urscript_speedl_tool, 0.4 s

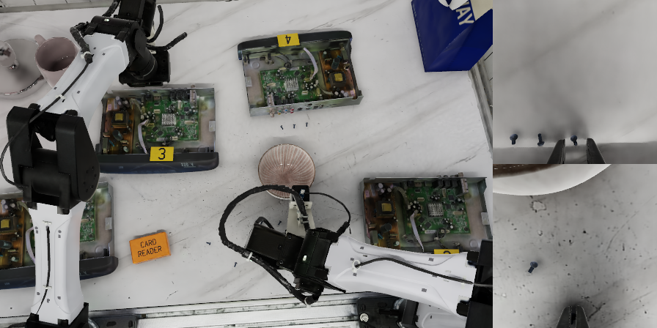R 94 819 112, 1 95 30, 100 -1 -1, 4. L -205 814 473, 4 97 23, 100 -5 2, 18. Camera 833, 0 95 32, 100 0 0

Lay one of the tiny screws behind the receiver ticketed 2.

speedl(in_tool([0.026, 0.012, -0.076, -0.09, -0.08, -0.03]), a=5) # right
rq_move(255) # right
speedl(in_tool([0.010, 0.007, -0.087, -0.01, -0.04, 0.26]), a=5) # left
rq_move(203) # left
